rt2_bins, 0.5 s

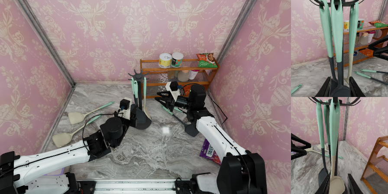R 363 -119 295, 39 92 -9, 92 -38 4, 31. L 308 6 291, 94 -33 -8, -34 -94 -4, 32. Camera -47 -55 795, 63 0 -78, 0 -100 0

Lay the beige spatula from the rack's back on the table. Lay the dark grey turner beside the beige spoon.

0 129 136 138 139 124 133 166 129 127 129 127 127 129 166
